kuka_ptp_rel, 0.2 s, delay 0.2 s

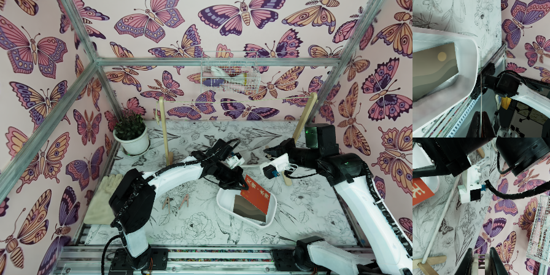R joints 14 64 75 -52 -26 -103, 278 -161 315, 55 58 -60, 51 34 79, 18. L joints -47 103 78 -30 45 -44, 215 -94 176, -24 -79 -56, -17 -54 83, 1. Camera -117 57 865, 65 0 -76, 1 -100 0

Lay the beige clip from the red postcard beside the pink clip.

R: GRIP(13.7)
L: PTP_REL {A1 0.00, A2 1.35, A3 -2.88, A4 4.16, A5 -0.21, A6 0.22}
L: GRIP(0.0)
